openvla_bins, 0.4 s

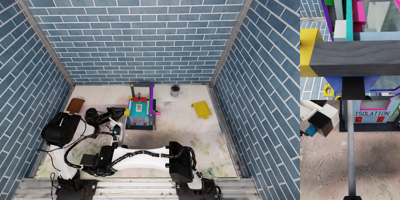R -142 228 713, 4 -10 99, 100 2 -4, 7. L -167 67 906, 89 -36 28, 1 63 78, 22. Camera 875, -2 -63 -78

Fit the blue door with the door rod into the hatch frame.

128 128 128 128 128 128 0 129 129 128 128 128 128 0
